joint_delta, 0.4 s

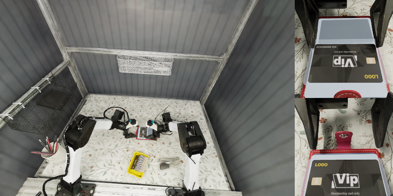R joints 13 121 68 -14 -57 -64, 370 -71 28, 1 87 -50, 100 -1 0, 84. L joints -21 123 69 -2 54 51, 373 14 28, 0 -87 -49, -100 0 0, 87. Camera -78 -69 843, 70 1 -71, 5 -100 3

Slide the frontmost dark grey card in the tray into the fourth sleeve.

R500501503498503500497 L503510495508501504501
